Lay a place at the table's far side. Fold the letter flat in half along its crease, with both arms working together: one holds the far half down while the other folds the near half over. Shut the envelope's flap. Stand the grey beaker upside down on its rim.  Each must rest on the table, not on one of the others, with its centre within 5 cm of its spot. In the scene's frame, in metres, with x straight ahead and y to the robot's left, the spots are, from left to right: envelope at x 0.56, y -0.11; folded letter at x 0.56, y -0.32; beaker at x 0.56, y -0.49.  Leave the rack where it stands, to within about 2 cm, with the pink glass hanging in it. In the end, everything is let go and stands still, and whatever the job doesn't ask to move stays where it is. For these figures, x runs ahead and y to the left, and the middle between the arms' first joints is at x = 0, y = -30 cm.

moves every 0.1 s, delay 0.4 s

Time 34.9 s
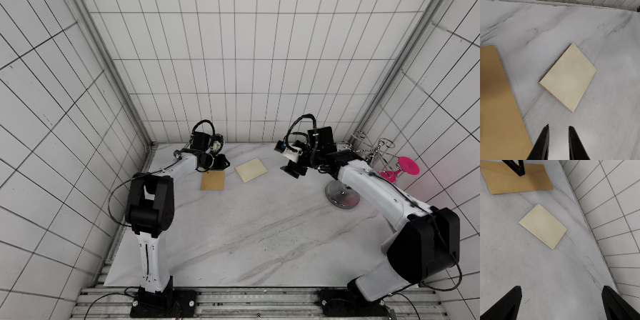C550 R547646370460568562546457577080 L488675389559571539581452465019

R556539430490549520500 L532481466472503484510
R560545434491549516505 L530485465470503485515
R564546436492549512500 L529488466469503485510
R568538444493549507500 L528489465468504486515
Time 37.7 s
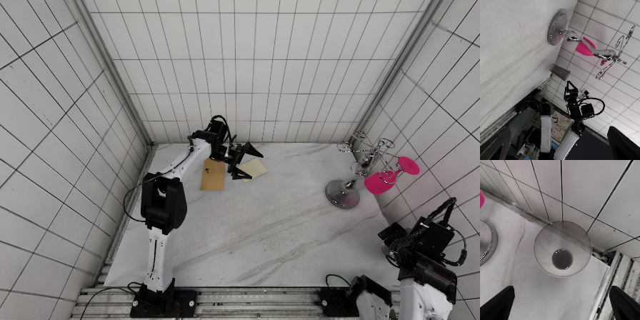C550 R631661295561570536550500413094 L517646362591537481541415534093

hold
hold
hold
R504499506502499499500
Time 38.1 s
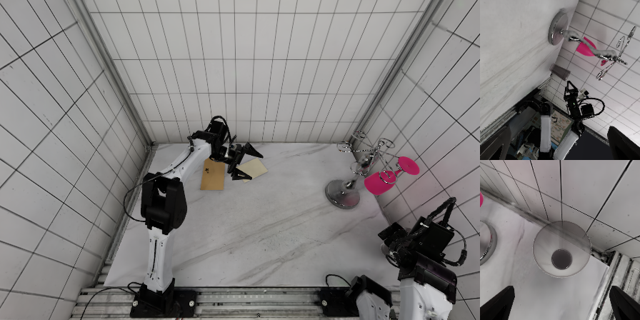C550 R631661294562570535550500413094 L517646362591537480541416535093

R508499512505497498500
R515503518506497496500
R519507522507496495500
R523513524507496495500
R525517523507497495500
R524518521506498496500
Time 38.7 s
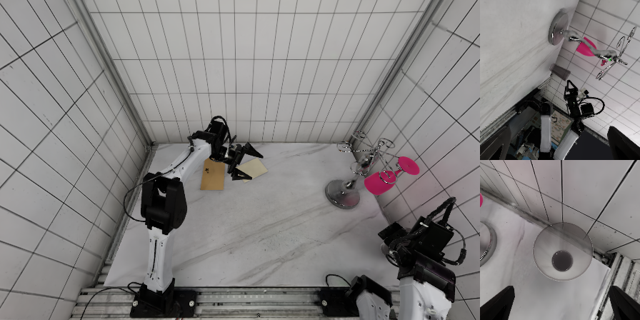C550 R633662295562570536550500413094 L517646362591537480541416535093

R522516519505498496500
R519512516504498497500
R517510513504498498500
R512507510503498499500
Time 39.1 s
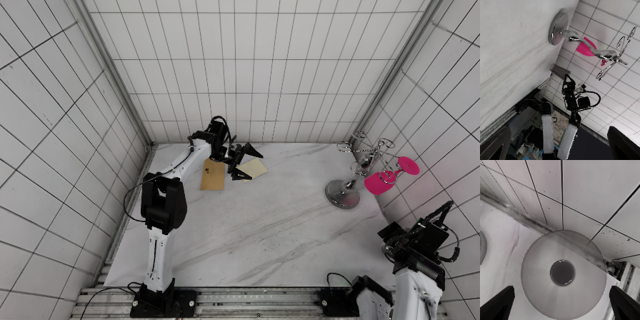C550 R639671299563569536550500413094 L517646362591537480541416535093

R508507508502498500500
R504502506502498499460
R501501503501499500460
R499500501501499501477
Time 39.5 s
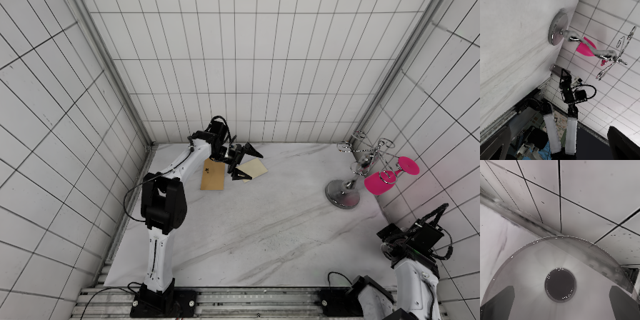C550 R644680301561572533549498413094 L517646362591537481541416535093

R498501500500499502477
R496499499499499503477
R494497497498499504490
R488493496497496505490
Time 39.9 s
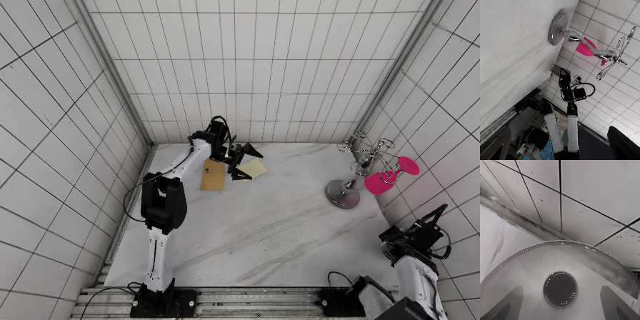C550 R645682302561572534550498413076 L517646362591537481541416535093

R484488496496494506490
R471482498496488507490
R462476502497482506490
R450468508500474504490
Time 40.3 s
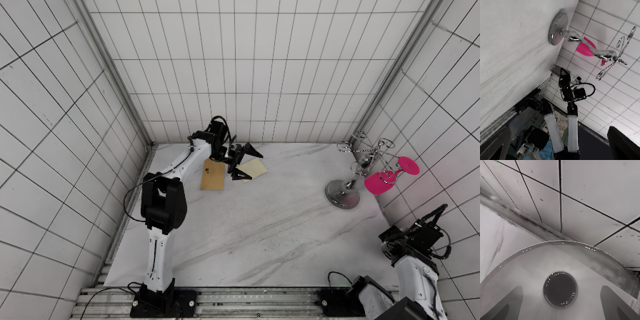C550 R644682301560573533550498413076 L517646362591537481541416535093

R443461512502469502490
R440455516504466500490
R440453517505466498490
R443449522508466495490
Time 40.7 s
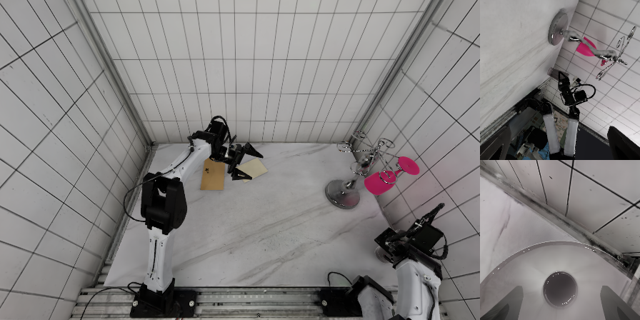C550 R636680299551579534559496419076 L517646362591537481541416535093

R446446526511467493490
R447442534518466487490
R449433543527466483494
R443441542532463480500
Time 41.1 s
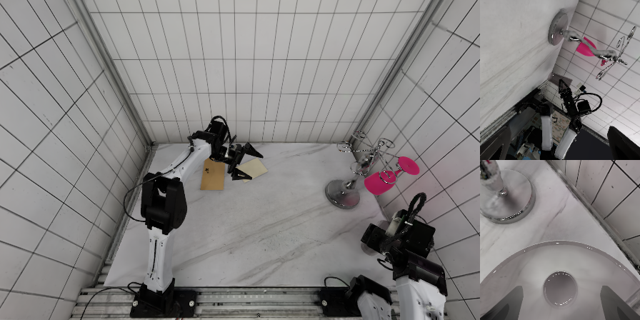C550 R617669305536577552584498446076 L517646362591537481541416535093

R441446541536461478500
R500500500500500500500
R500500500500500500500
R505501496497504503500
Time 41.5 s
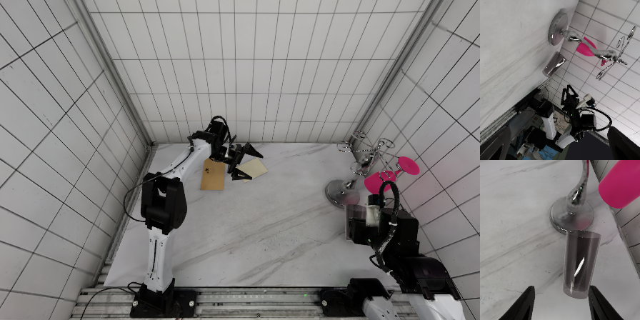C550 R596656315515565574599491488052 L517646362591537481541416535093

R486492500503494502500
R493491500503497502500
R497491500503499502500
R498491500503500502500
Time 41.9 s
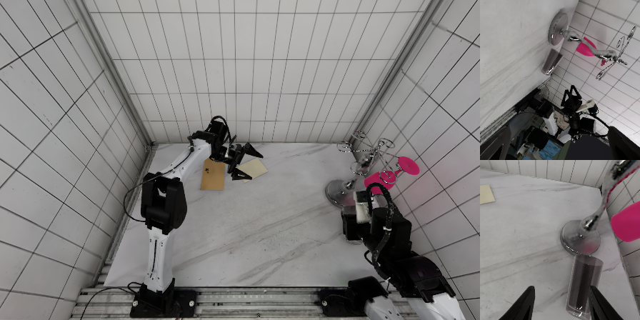C550 R591653320511557581598482500052 L517646362591537481541416535093

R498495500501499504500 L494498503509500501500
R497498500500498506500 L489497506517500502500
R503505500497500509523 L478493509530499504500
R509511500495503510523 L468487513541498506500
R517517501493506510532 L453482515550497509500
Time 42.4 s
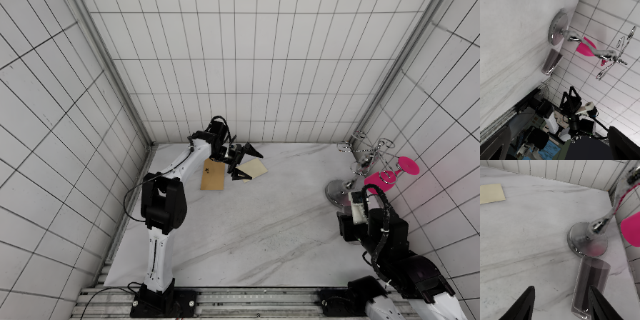C550 R589653319507557582598482504052 L517646362591537481541416534093

R519524502491507510520 L445479517556497511500
R522530502490507509510 L441484513557497515500
R522532503491507509500 L441488510556497517500
R521531503493507508500 L442493507554497521500
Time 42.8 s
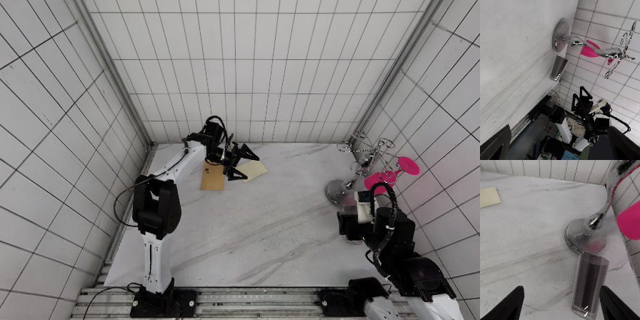C550 R593654320509559580599489497079 L512647362590543490544412515093

R521530504494507507500 L441494506553496523500
R518528502494506506500 L441495504551496526500
R517526501494506506500 L440495501549496529500
R512520500495504505500 L442497499546495531500
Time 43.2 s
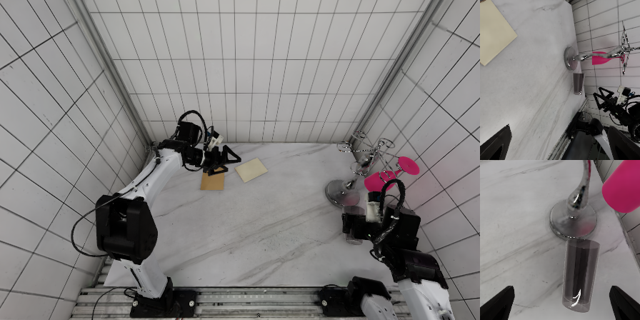C550 R603663319515568571598496483094 L493642362584551517554420474093

R508516498496503504500 L443499496543495532500
R502509499498500502500 L450503494536495528500
R498506499 L456504494530495525500
R497504500 L469505496520496517500
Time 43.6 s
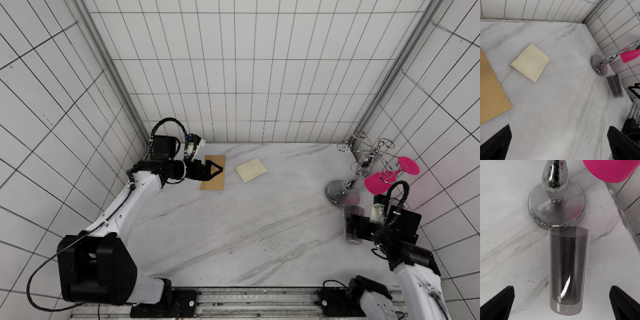C550 R611672318518576563596501471094 L475643358571555544570452447093

R497504500 L479506497512497511500
R497504500 L487501502507498507500
R497504500 L491499505505498505500
R497503500 L493496506505498504500
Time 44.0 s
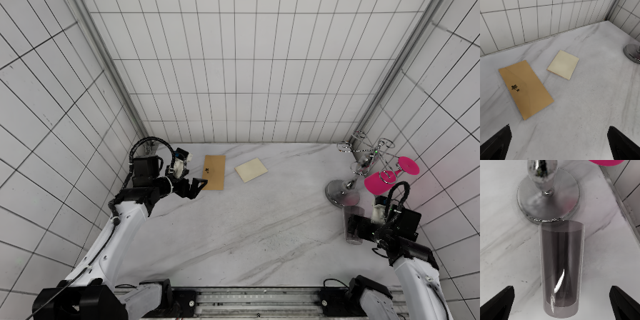C550 R613675318519578560595501468094 L461647352556553563580487441093

R498502500 L494495506504498503500
L494495506504498502500
L495496506504498502500
L495496506503499502500
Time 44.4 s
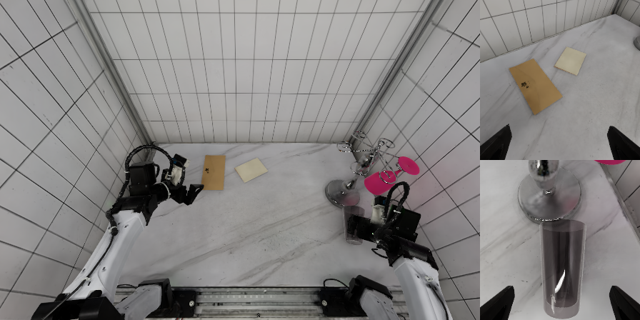C550 R612676318518578560595502470094 L458649350553553566580494441093

L497497504
L498498502
L499498502
L500498502
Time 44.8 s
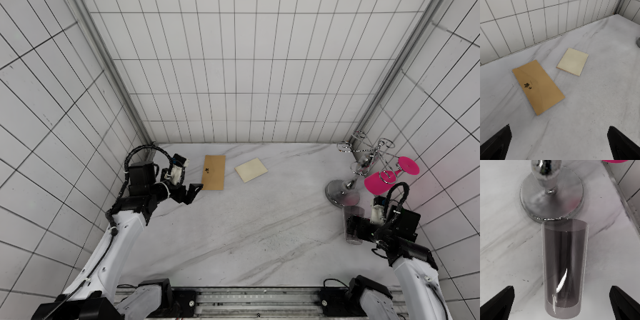C550 R612676318517578560596502470094 L458648351551552568581497441093

L500498501
L500498501
L500498501
L500498501
